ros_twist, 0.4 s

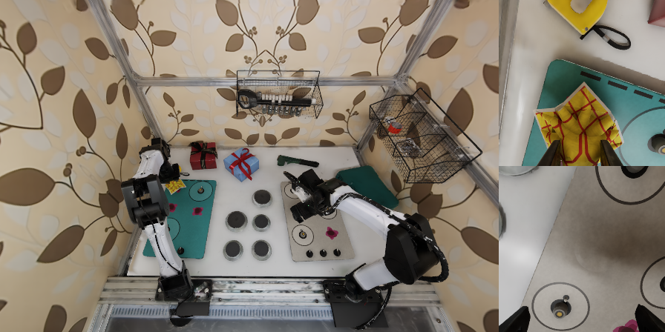R 269 -161 104, 18 9 -98, 46 -89 0, 93. L 439 431 95, 18 6 -98, 28 -96 0, 34. Camera -117 54 888, 63 1 -78, 1 -100 -1

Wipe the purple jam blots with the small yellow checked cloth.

right_twist: {linear: {x: 0.000, y: 0.000, z: 0.000}, angular: {x: 0.00, y: 0.00, z: 0.00}}
right_gripper: {position: 0.093}
left_twist: {linear: {x: 0.001, y: -0.003, z: -0.060}, angular: {x: -0.03, y: 0.04, z: -0.02}}
left_gripper: {position: 0.000}
